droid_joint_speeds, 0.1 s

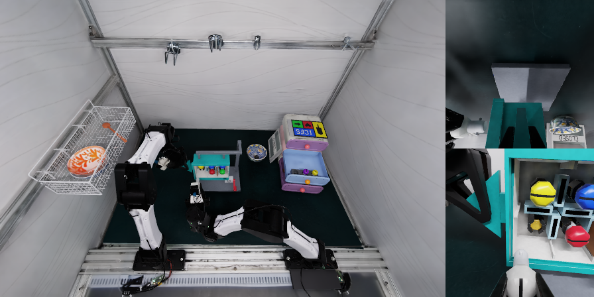R joints 77 138 80 53 71 3, 277 166 117, 100 9 -3, 9 -100 4, 24. L joints -2 111 97 -77 25 -92, 365 227 144, -2 -42 -91, 100 0 -2, 10. Camera -125 64 865, 64 -2 -76, -1 -100 1

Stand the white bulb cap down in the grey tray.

[-0.09, -0.93, -0.43, -1.48, -0.46, 0.47, 0.85, 0.00, 0.00, 0.00, 0.00, 0.00, 0.00, 1.00]
